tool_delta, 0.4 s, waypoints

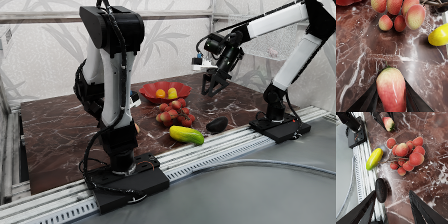R 151 318 880, -50 80 -34, -22 26 94, 67. L -133 418 766, 49 74 46, 71 -2 -71, 47. Camera 445, 0 41 91, 100 0 0

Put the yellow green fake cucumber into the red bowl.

R500500500500500500501 L501499500501500501522
